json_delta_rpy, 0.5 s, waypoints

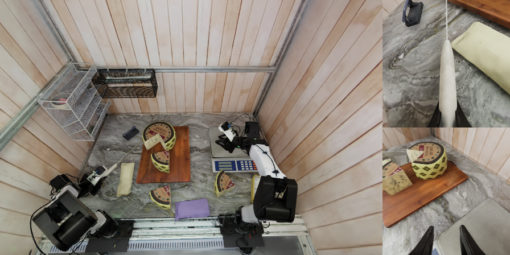R 367 -225 197, 50 71 -50, 82 -58 -1, 31. L 234 397 61, 73 -27 -63, -56 -76 -33, 15. Camera -114 -66 890, 63 -2 -77, -2 -100 0

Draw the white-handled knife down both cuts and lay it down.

{"right": {"position": {"x": -0.1, "y": 0.0, "z": 0.0}, "rotation": {"roll": 0.0, "pitch": 0.1, "yaw": -0.1}}, "left": {"position": {"x": 13.0, "y": 40.7, "z": -20.2}, "rotation": {"roll": 13.0, "pitch": -4.0, "yaw": 3.8}, "grip": 0.00}}
